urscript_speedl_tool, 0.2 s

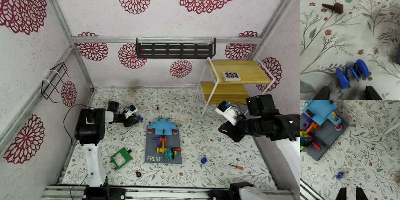R 310 547 296, -31 86 41, 79 0 61, 15. L -105 819 523, 78 54 31, 39 -5 -92, 44. Camera 833, -1 76 65, 100 1 0

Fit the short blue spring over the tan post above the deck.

speedl(in_tool([0.000, 0.000, 0.000, 0.00, 0.00, 0.00]), a=5) # right
rq_move(214) # right
speedl(in_tool([0.011, -0.021, -0.004, -0.55, -0.02, 0.36]), a=5) # left
rq_move(133) # left
